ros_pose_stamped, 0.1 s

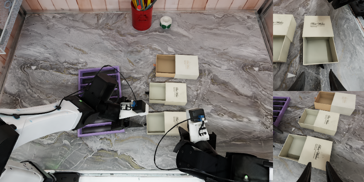R 162 -138 91, 72 21 -66, 23 -97 -5, 27. L 207 8 49, -6 -80 -60, -100 5 3, 43. Camera 29 8 693, 40 1 -92, 0 -100 -1
right_pose: {position: {x: 0.1618, y: -0.1378, z: 0.0912}, orientation: {x: -0.906, y: -0.096, z: -0.406, w: 0.072}}
right_gripper: {position: 0.0273}
left_pose: {position: {x: 0.2069, y: 0.0076, z: 0.0490}, orientation: {x: 0.621, y: -0.645, z: 0.297, w: 0.333}}
left_gripper: {position: 0.0427}

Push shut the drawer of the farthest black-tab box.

right_pose: {position: {x: 0.1643, y: -0.1463, z: 0.0863}, orientation: {x: -0.903, y: -0.094, z: -0.416, w: 0.046}}
right_gripper: {position: 0.0266}
left_pose: {position: {x: 0.2049, y: 0.0001, z: 0.0549}, orientation: {x: 0.607, y: -0.646, z: 0.309, w: 0.344}}
left_gripper: {position: 0.0429}
